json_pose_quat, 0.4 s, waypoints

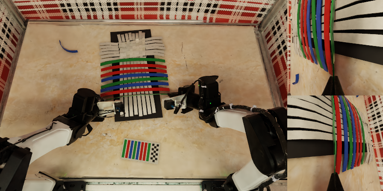R 360 -112 40, 48 68 -56, 76 0 65, 1. L 333 161 42, 66 -27 -70, -74 -13 -66, 1. Camera -2 8 859, 40 -1 -92, -1 -100 1
{"right": {"position": [0.360, -0.112, 0.040], "rotation": [0.010, -0.527, -0.709, -0.470], "gripper": 0.001}, "left": {"position": [0.333, 0.161, 0.042], "rotation": [0.147, -0.659, 0.644, -0.359], "gripper": 0.001}}

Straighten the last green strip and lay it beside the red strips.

{"right": {"position": [0.365, -0.112, 0.033], "rotation": [0.014, -0.527, -0.709, -0.468], "gripper": 0.000}, "left": {"position": [0.338, 0.162, 0.034], "rotation": [0.149, -0.660, 0.644, -0.356], "gripper": 0.000}}
